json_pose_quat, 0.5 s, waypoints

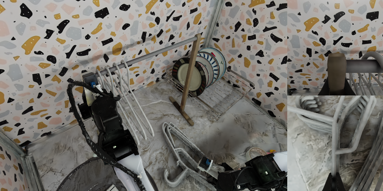R 172 -15 75, 43 21 -88, 43 -90 0, 6. L 568 249 416, 100 -7 -1, -7 -100 -1, 17. Camera 134 338 870, 52 -37 -77, -56 -83 1
{"right": {"position": [0.172, -0.015, 0.075], "rotation": [0.056, -0.945, -0.214, -0.242], "gripper": 0.006}, "left": {"position": [0.568, 0.249, 0.416], "rotation": [0.023, 0.710, -0.028, 0.703], "gripper": 0.017}}

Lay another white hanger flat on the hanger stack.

{"right": {"position": [0.171, -0.023, 0.069], "rotation": [0.042, -0.945, -0.214, -0.243], "gripper": 0.000}, "left": {"position": [0.568, 0.250, 0.416], "rotation": [0.022, 0.709, -0.027, 0.704], "gripper": 0.000}}
